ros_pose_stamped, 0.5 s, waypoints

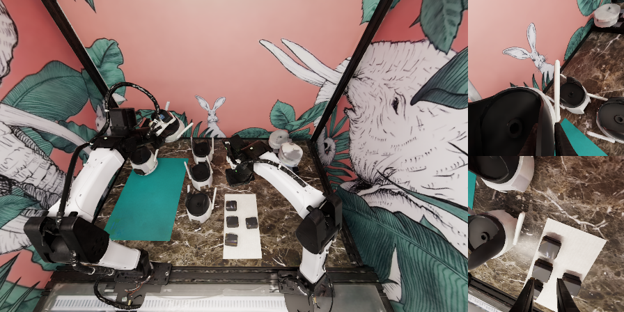R 305 -21 181, 11 25 -96, 40 -90 -19, 25. L 453 254 321, 79 -40 -46, -60 -64 -47, 16. Camera -56 -34 795, 64 3 -77, 6 -100 1
right_pose: {position: {x: 0.3051, y: -0.0212, z: 0.1805}, orientation: {x: -0.971, y: -0.195, z: -0.079, w: 0.115}}
right_gripper: {position: 0.0246}
left_pose: {position: {x: 0.4528, y: 0.2538, z: 0.3208}, orientation: {x: -0.744, y: 0.422, z: -0.517, w: 0.023}}
left_gripper: {position: 0.0164}

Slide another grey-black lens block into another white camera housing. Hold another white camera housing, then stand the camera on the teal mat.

right_pose: {position: {x: 0.2704, y: -0.0068, z: 0.1023}, orientation: {x: -0.999, y: -0.038, z: 0.006, w: -0.002}}
right_gripper: {position: 0.0244}
left_pose: {position: {x: 0.4596, y: 0.2950, z: 0.2365}, orientation: {x: -0.854, y: 0.370, z: -0.348, w: -0.113}}
left_gripper: {position: 0.0002}
